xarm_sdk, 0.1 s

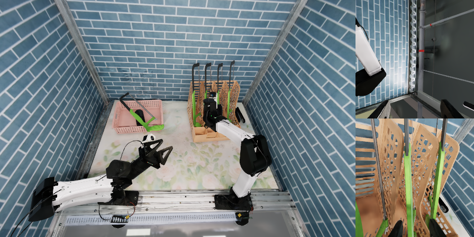R 500 -231 223, 83 -46 -31, -34 -86 38, 33. L 121 65 378, 40 -73 56, 0 61 79, 59. Camera -148 34 882, 63 -2 -78, 3 -100 5
right.set_servo_cartesian([500.0, -231.2, 222.9, 129.4, -60.6, 25.2])
right.set_gripper_position(300)
left.set_servo_cartesian([120.9, 64.7, 377.6, 54.6, 14.0, 18.9])
left.set_gripper_position(537)

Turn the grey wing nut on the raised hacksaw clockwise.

right.set_servo_cartesian([502.3, -229.9, 213.5, 127.7, -61.2, 24.1])
right.set_gripper_position(309)
left.set_servo_cartesian([120.9, 64.8, 377.8, 54.5, 14.0, 19.0])
left.set_gripper_position(543)
